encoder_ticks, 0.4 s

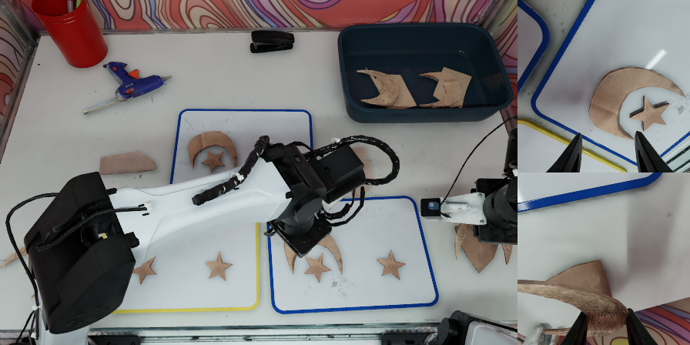R joints -17 71 42 -47 9 -101, 216 -397 69, 17 -21 -96, 98 -10 20, 36. L joints -62 119 93 -58 1 -11, 194 -67 59, 3 -10 -99, -77 -64 4, 49. Camera -11 -3 718, 45 0 -89, -1 -100 -1
1856,2860,2523,1511,2153,894,36,1337,3397,3102,1392,2058,1922,49

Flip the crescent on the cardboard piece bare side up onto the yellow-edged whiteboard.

1907,2858,2592,1410,1982,942,26,1406,3267,2944,1557,2134,1997,48
